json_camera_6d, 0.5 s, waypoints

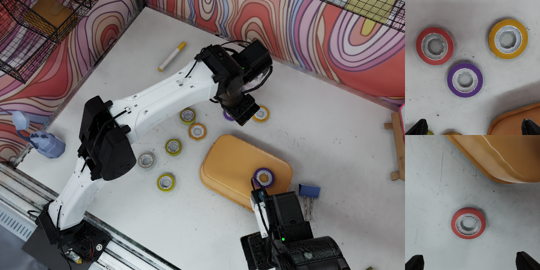R 145 242 603, -3 28 96, 96 -26 10, 81. L 86 -81 726, 20 17 97, 67 69 -26, 81. Camera 742, -1 -37 -93
{"right": {"position": [0.145, 0.242, 0.603], "rotation": [-0.273, -0.926, 0.259, 0.961, -0.256, 0.101], "gripper": 0.081}, "left": {"position": [0.086, -0.081, 0.726], "rotation": [0.714, -0.700, -0.025, 0.672, 0.695, -0.258], "gripper": 0.081}}

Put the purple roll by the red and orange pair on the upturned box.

{"right": {"position": [0.143, 0.267, 0.634], "rotation": [-0.221, -0.942, 0.253, 0.975, -0.211, 0.067], "gripper": 0.082}, "left": {"position": [0.089, -0.100, 0.747], "rotation": [0.747, -0.663, -0.046, 0.625, 0.725, -0.289], "gripper": 0.082}}
